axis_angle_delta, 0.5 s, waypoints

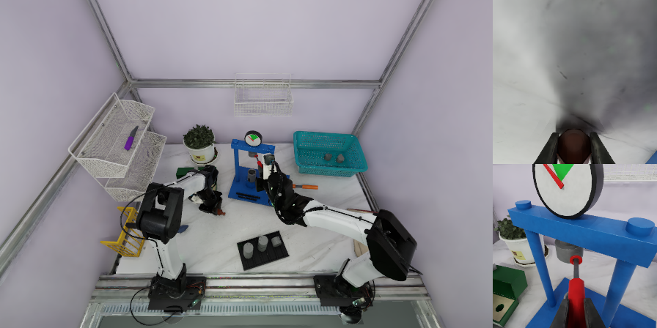R 374 -10 242, 94 28 -20, 29 -96 -1, 14. L 302 187 17, -8 -21 -97, 93 -37 0, 26. Camera -117 57 869, 63 -1 -77, -1 -100 0

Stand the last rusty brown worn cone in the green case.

right position: 0.0 0.0 0.0; rotation: 0.65 -0.67 -0.36 0.1; gripper: 0.0
left position: 0.6 0.1 6.6; rotation: 0.43 -0.85 -0.30 10.4; gripper: 1.5
